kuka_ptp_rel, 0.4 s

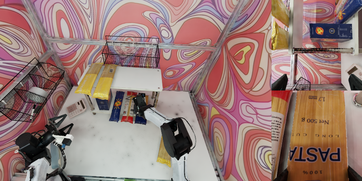R joints 29 118 84 -22 19 25, 472 -103 79, 63 -3 -78, -5 -100 0, 76. L joints 40 48 14 32 71 91, 263 318 229, 86 -51 -1, -1 -1 -100, 94. Camera -61 -64 861, 68 2 -74, 5 -100 2

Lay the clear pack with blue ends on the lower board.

R: PTP_REL {A1 -0.01, A2 0.00, A3 0.06, A4 -0.19, A5 -0.06, A6 0.32}
R: GRIP(35.3)
L: GRIP(93.8)
